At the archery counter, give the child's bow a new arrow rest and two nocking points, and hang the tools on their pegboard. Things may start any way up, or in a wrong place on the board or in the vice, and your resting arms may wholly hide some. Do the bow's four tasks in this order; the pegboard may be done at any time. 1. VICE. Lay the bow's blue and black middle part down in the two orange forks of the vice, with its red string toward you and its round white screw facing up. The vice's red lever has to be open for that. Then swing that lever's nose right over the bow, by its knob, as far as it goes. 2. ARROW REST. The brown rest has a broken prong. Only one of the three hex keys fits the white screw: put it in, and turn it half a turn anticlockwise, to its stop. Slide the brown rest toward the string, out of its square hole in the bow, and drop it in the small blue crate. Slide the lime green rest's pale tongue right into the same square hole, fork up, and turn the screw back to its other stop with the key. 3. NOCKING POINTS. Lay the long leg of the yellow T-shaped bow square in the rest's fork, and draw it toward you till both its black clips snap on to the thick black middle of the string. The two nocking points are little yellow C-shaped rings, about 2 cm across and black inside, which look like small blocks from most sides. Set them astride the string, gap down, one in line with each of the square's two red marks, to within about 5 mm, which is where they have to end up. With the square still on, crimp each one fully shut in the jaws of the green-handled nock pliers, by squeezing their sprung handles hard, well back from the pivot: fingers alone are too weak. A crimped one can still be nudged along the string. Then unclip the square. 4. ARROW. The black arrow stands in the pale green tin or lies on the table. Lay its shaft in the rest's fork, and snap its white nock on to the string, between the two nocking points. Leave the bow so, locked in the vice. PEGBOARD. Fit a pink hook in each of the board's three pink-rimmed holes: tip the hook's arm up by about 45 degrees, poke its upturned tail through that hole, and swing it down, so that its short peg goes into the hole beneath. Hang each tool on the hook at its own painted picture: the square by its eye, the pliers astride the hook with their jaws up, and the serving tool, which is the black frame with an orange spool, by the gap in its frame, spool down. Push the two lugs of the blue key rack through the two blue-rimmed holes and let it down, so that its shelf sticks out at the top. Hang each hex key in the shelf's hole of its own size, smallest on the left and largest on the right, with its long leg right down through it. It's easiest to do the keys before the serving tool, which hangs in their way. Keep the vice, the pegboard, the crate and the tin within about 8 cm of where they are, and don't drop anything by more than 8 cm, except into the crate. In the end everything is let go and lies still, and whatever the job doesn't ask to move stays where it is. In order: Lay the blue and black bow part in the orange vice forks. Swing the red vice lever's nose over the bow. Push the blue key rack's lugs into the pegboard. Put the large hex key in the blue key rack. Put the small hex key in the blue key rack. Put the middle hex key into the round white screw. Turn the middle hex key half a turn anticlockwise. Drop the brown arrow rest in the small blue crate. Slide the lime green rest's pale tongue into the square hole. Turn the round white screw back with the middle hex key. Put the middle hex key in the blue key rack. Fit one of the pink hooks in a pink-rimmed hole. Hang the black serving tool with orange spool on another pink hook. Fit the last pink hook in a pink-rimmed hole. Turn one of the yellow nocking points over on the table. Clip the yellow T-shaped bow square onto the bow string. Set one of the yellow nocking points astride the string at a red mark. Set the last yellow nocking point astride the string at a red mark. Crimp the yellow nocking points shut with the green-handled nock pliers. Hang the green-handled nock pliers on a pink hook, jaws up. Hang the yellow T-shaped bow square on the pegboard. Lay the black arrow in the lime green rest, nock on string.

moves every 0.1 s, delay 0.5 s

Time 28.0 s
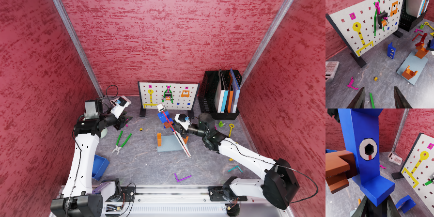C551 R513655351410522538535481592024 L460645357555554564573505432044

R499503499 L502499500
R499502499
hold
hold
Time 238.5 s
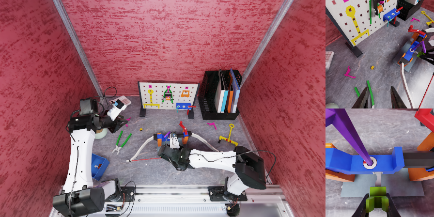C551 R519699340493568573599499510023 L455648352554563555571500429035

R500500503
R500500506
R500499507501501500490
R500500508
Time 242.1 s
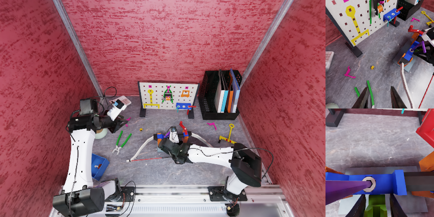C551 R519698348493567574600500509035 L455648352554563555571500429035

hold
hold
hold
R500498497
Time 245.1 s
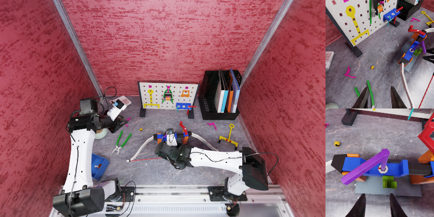C551 R513687338488568573598497518035 L455648352554563555571500429035

R494475506500476476500
R501483511500477474500
R505485514500478474500
R508490514499478475500
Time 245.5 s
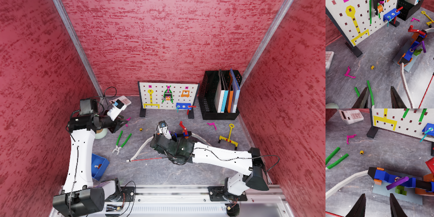C551 R502665337475565571593497536035 L455648352554563555571500429035

R509494514498478475500
R505501508498483481500
R501505503497488488500
R497508499497492493500
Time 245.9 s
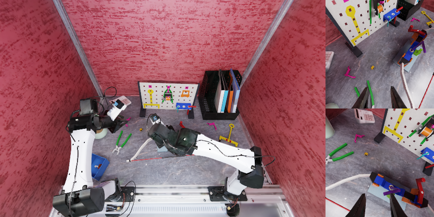C551 R500654339473568568582479554035 L455648352554563555571500429035

R495505500497495497500
R493504500498496499500
R492502501498497501500
R493501501
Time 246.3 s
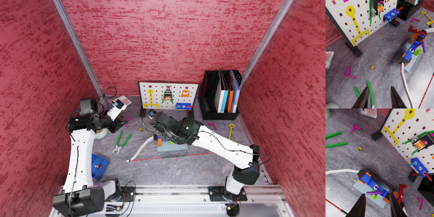C551 R504649344477573565566463565035 L455648352554563555571500429035

R495499502
R497498502
R499498502
R499499502
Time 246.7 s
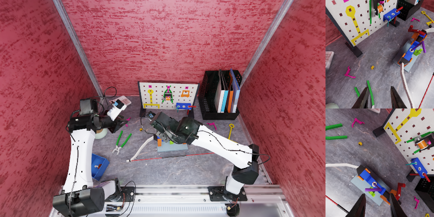C551 R504651343478575563561460569035 L455648352554563555571500429035

hold
hold
hold
R504499505500495494500
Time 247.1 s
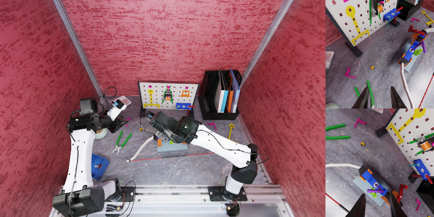C551 R503651343477576561560462570035 L455648352554563555571500429035

R508498509500490488500
R512500511499485483500
R516504508497482479500
R517510504495479477505
R516513501494478476505
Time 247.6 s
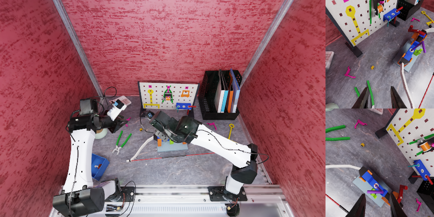C551 R502651344476575561560462570035 L455648352554563555571500429035

R516517499493477476500
R515518497492476477500
R515520496491476478500
R515520495491475479500
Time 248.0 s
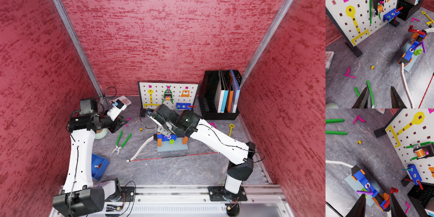C551 R504649349478577559547455576035 L455648352554563555571500429034

R514522493490475481500
R513523492489474482500
R512523492488474483500
R511524492488474484500
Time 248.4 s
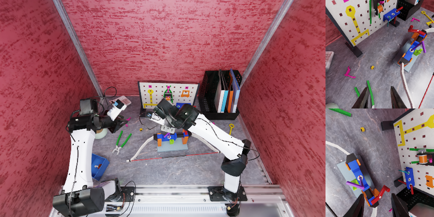C551 R508652352482584552522452585039 L455648352554563555571500429034

R510524490487474485500
R511525489487473485500
R510524488486472487505
R511525488486472488505
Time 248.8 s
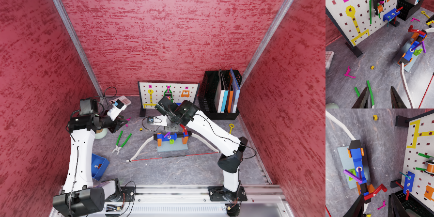C551 R511657353486589542495457590039 L455648352554563555571500429034

R511524487486472489500
R510524487486472490500
R509525486486474491500
R509526487486477492500
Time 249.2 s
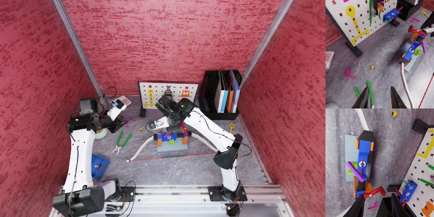C551 R513664353489594532469467589040 L455648352554563555571500429034

R507524487488484494500
R506523487490489494500
R505522487491494495500
R504518489493496496500
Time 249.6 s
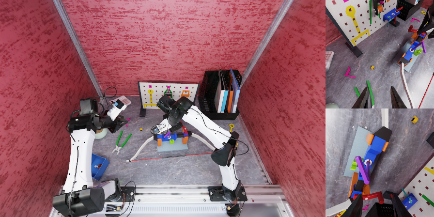C551 R515670354491597521446478581043 L455648352554563555571500429034

R504517490493497496500
R504517491493498496500
R504518491493499496500
R505520491493499495500
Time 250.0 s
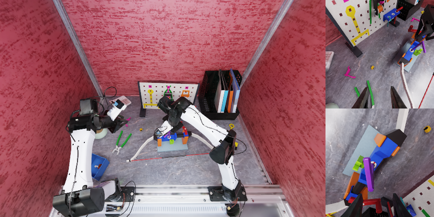C551 R515674353492599514434484573043 L455648352554563555571500429034

R506519491493499495500
R506515490494499495500
R506512490494499496500
R507510490494499496500
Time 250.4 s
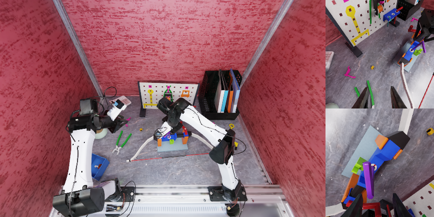C551 R515677353492599512432485572043 L455648352554563555571500429034

R507510489494499496500
R507510489494499496500
R506508490494499496492
R504504493496499497492
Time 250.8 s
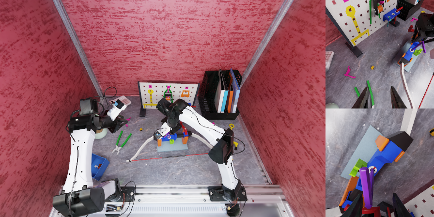C551 R514679354493599512432487572043 L455648352554563555571500429034

R503502495497500498500
R502499497
R501497498
R500497499
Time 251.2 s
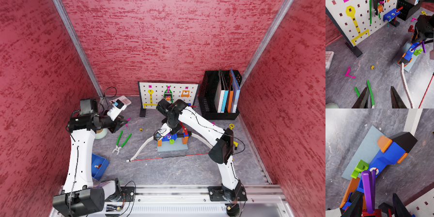C551 R515681353494599510432489572042 L455648352554563555571500429034

R499497500501500501464
R499497501501500501464
R499497501501500501486
R499497500501500501493
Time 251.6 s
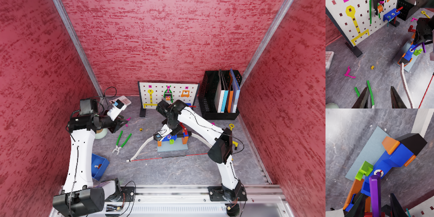C551 R516682351496600506431493572036 L455648352554563555571500429034

R499497500501500501493
R499498500501500501493
R500498501
R500498501
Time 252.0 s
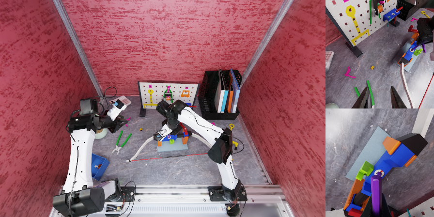C551 R516682351496600506431493572008 L455648352554563555571500429034

R500498500
R499498500
R500498500
R500498500
R501498500
R500498500
R500498499
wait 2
R501498500
hold
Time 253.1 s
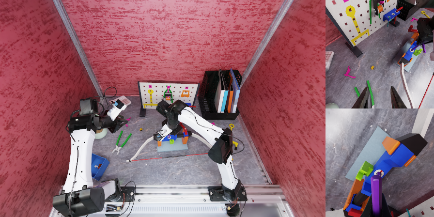C551 R516682351496600506431493572008 L455648352554563555571500429034

R500498500499522501493
R500498501498544503493
R500498501497562504493
R500498501496571505493
R499499501496576505493
R499499501496578505493
R499499501496579505493
R500499501496580505493
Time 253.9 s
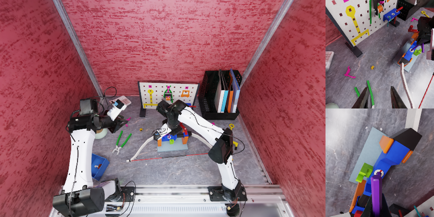C551 R516682351496600507448492585008 L455648352554563555571500429034

R500499501496580505493
R499499502496581506493
R500499502496581505493
R500499502496581505493
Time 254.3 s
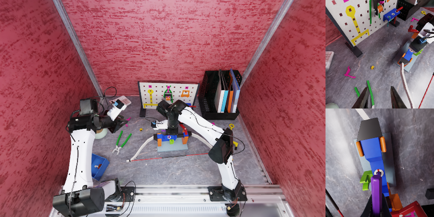C551 R516682351496600506516495599008 L455648352554563555571500429034

R500500501496581505493
R500500502496581505493
R500500502496581505493
R500500502496580505493
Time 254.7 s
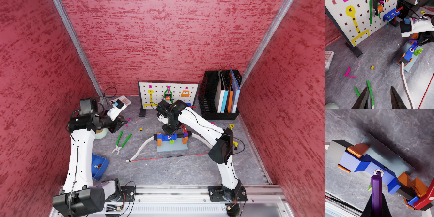C551 R516682351496600506579500561008 L455648352554563555571500429034

R500501502496580505493
R500501502496580505493
R500501502497559503493
R501501502498537501493
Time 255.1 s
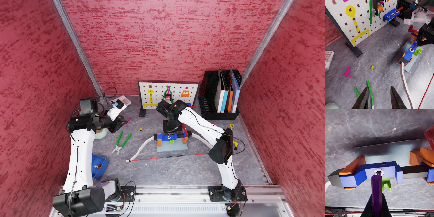C551 R515682351495600505599506489008 L455648352554563555571500429034

R501502503500520500493
R501502503500510499493
R501502503500506499493
R501502503501503499493
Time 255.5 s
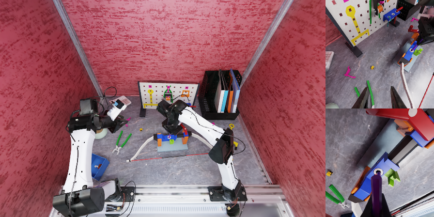C551 R515682351494600505565508425008 L455648352554563555571500429034

R500502502
R500502502
R501502503
R501501503
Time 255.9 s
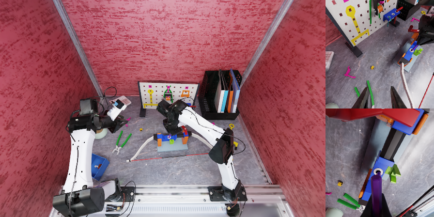C551 R515682351494600505547508412008 L455648352554563555571500429034

R501501503
R500502502
R500501502
hold
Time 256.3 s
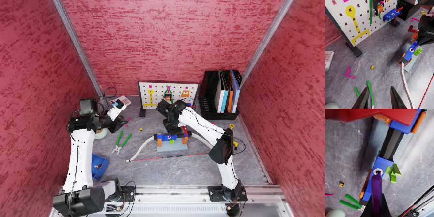C551 R515681351494600505545508411008 L455648352554563555571500429034

hold
hold
R500502500
R500503500
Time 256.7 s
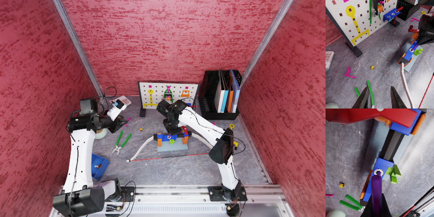C551 R516681351494600506545508411008 L455648352554563555571500429034

R500502500499500499527
R500503500499500499527
R500503500499500499520
R501504498
R501504498
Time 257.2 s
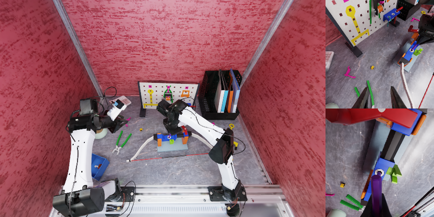C551 R515681352494600507545509411008 L455648352554563555571500429034

R502503498
R502501499
hold
hold
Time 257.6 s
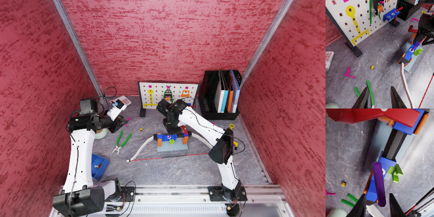C551 R515681352494600507545509411033 L455648352554563555571500429034

hold
hold
hold
R500495500
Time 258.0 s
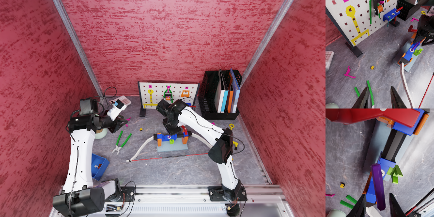C551 R515682352495600506545508411033 L455648352554563555571500429034

R500491500
R501485499500500503500
R504483498499499504500
R508480496498499507511
R510474496497500511511
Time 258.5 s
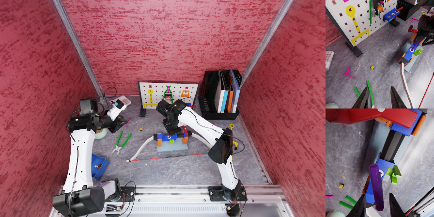C551 R516682352495600506545507411033 L455648352554563555571500429034

R508475496501477509506
R505478494505454506500
R501484492508434503500
R500490492509425500500
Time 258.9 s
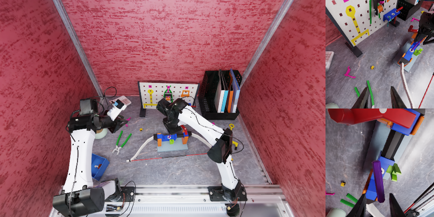C551 R516679352494600506545508411036 L455648352554563555571500429034

R500492493510421500500
R500492494511419499500
R499491494511418500500
R499491495512417500500
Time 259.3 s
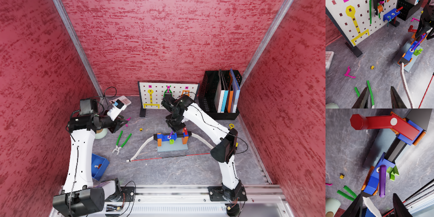C551 R518675353489599504563511423044 L455648352554563555571500429034

R499490495512417500500
R499490496512416500500
R499490496512416500500
R498490496512416500500
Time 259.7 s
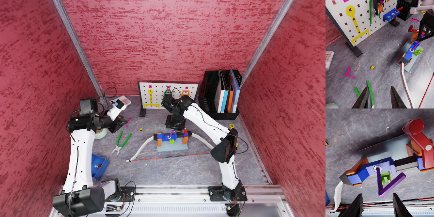C551 R518675352489599503599512487044 L455648352554563555571500429034

R498490496512416501500
R498490497512417501500
R498490497512417501500
R497490496513417501500
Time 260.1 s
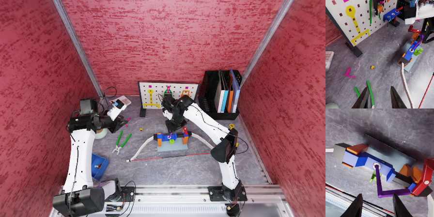C551 R519676352490599502578507562044 L455648352554563555571500429034

R497490496510439502500
R498490497506462503500
R498489497504480504500
R497489497503490504500
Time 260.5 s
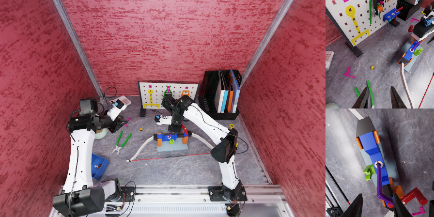C551 R519676351490600502510499600044 L455648352554563555571500429034

R497489497502495505500
R497489497502497505500
R498489497501499505500
R497492496501500504500
